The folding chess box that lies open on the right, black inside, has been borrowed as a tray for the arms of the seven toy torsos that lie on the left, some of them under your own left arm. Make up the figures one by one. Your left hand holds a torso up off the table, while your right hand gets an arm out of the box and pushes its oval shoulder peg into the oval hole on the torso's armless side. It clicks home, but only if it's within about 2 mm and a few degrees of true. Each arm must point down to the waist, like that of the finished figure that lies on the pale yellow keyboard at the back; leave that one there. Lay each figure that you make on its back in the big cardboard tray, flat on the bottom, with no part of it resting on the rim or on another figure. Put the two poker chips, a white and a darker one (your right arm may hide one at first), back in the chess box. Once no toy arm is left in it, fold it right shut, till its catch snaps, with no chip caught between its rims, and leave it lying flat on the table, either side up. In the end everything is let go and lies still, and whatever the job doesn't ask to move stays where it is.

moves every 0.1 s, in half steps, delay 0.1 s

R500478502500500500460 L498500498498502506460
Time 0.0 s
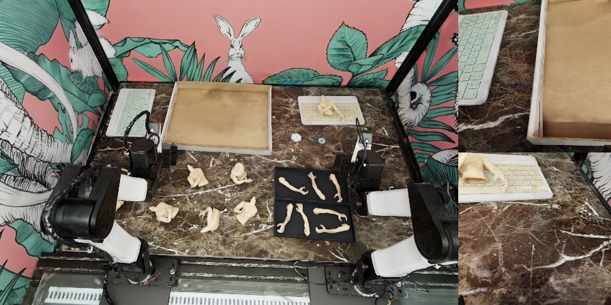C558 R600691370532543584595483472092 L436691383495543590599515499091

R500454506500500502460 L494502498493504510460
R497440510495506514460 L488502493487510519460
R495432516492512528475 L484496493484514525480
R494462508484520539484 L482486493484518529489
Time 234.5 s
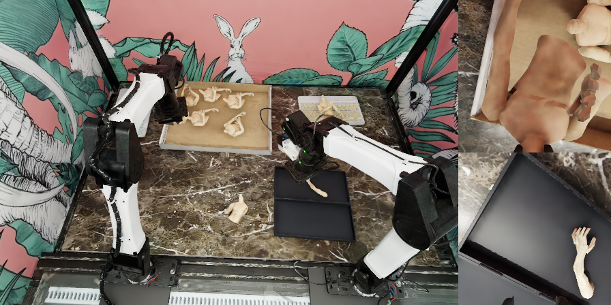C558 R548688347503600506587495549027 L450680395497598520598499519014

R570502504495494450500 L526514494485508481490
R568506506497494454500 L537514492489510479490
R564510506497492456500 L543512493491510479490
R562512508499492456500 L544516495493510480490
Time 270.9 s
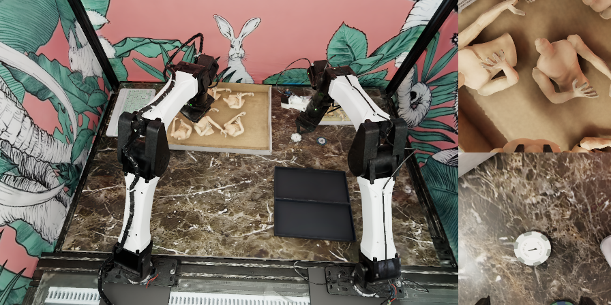C558 R560692398485599509555500583058 L468683404488596527561486578013

R500496500
R500496500
R500496500
R500496500 L500518502498502496490
R500494500 L500534502496502494490
R500494500 L500550502495504492490
R500494500 L496558502492504494490
R502496500 L496550504494504494490
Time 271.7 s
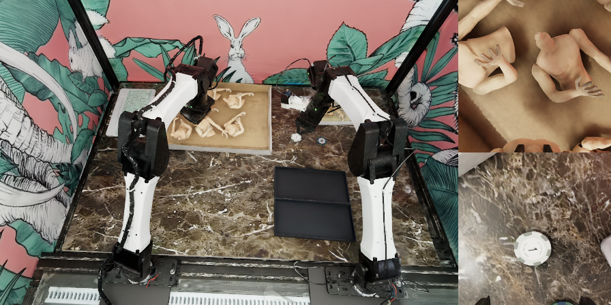C558 R560692398485599509555500583058 L469686403491596525561485578013

R502496500 L498546506496504496490
R500496500 L500546504496506496490
R500496500 L500546502494506496490
R500494502 L498546502494504498490
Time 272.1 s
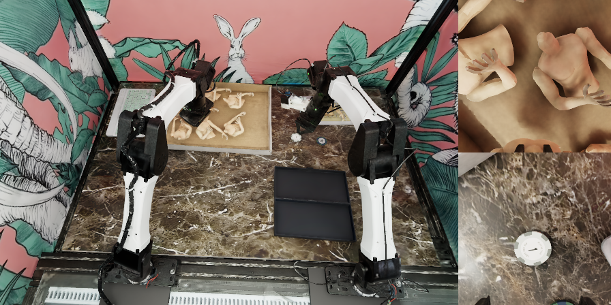C558 R560692398485599509555501583058 L469690404494597524561484578013

R502496502 L496544502494504498490
R500494502 L496542500494504500490
R500494502 L496542498496504500490
R500496500 L496540498
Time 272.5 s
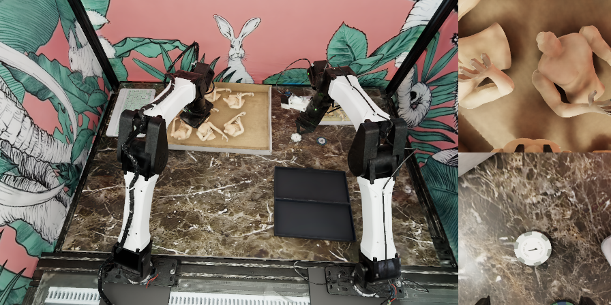C558 R560692398485599509555501583058 L469693405495597523561484578013

R500496502 L496534496
R500496502 L496526498
R500496502 L496522500
R500496502 L496522498
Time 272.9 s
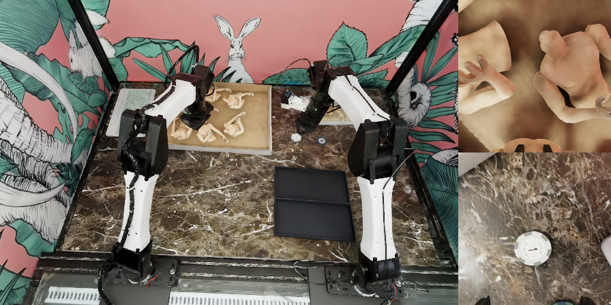C558 R560692398485599509555501583058 L469695404496597523561484578013

R500496502 L494520498
R500496500 L494520496
L494518496
L496514498
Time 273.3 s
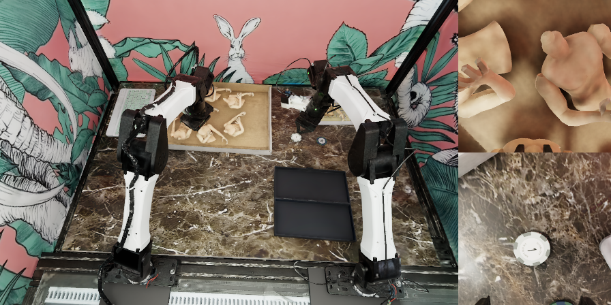C558 R560692398485598509555500583058 L468697404496597523561485577013

L500508500
hold
hold
hold
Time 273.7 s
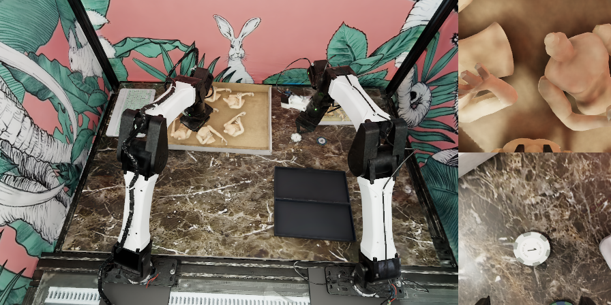C558 R560692398485598510555500583058 L468697404496597523562485577013

hold
hold
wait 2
L500504500498500502515
L500506498498500502515
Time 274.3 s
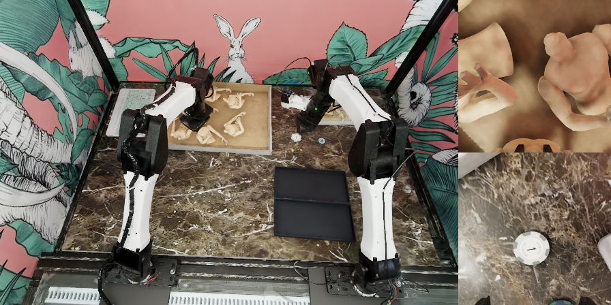C558 R560691398485598510555500583058 L468697404496597523562485577014

L500486500502500500513
L502458502508500499500
L502414500514500495500
L504374496518500493500
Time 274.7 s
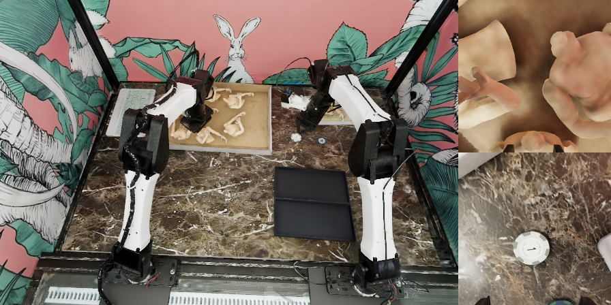C558 R560691398485598510555500583058 L468699404495598521562486577027

L508354493518510495500
L517348491516518495500
L525372486514534497500
L534404470508548499500
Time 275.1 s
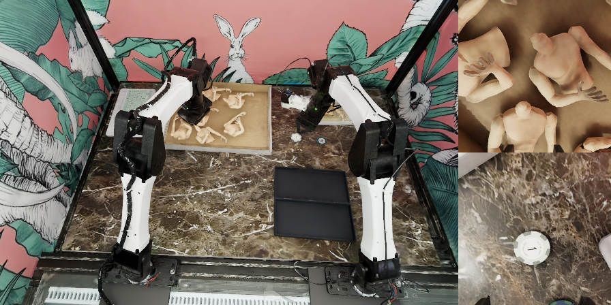C558 R560691398485598510555500583058 L469686404498596527564481574027

L541426458504556500500
L543434459506560500500
L539438458508562501500
L537440458508562501500
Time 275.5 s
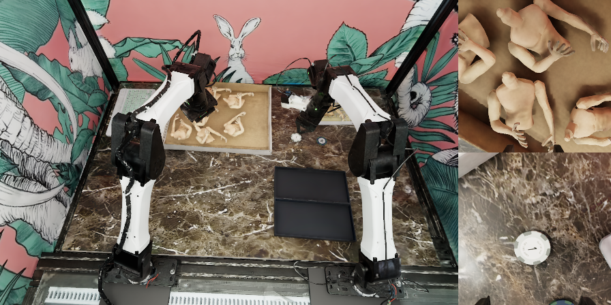C558 R560691398485598510555500583058 L474681400504596526581482556027

L537438460512562501500
L538438462512562499500
L539440460514564499500
L540440466516564497500
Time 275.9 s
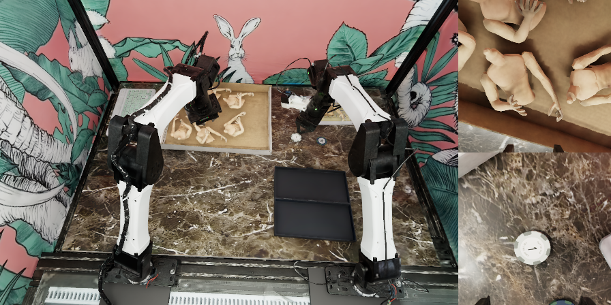C558 R560691398485598510555500583058 L479679395509597524594483531027

L538446464516564497500
L540446466518562497500
L540450466518562497500
L542450467518564495500
